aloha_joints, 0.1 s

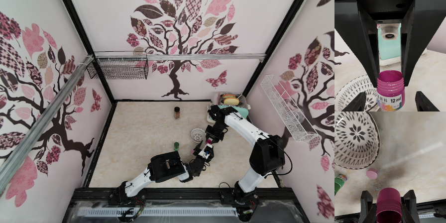R joints 18 99 82 -77 -13 47, 273 -174 135, -12 20 -97, -49 -86 -12, 29. L joints -71 134 60 77 -43 10, 263 -162 102, 86 -51 4, -49 -86 -15, 64. Camera -124 72 885, 65 1 -76, 0 -100 -2
[-1.243, 2.332, 1.039, 1.346, -0.743, 0.172, 0.71, 0.319, 1.720, 1.437, -1.338, -0.231, 0.815, 0.32]

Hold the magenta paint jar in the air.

[-1.235, 2.339, 1.057, 1.323, -0.740, 0.166, 0.71, 0.319, 1.720, 1.437, -1.338, -0.231, 0.815, 0.24]
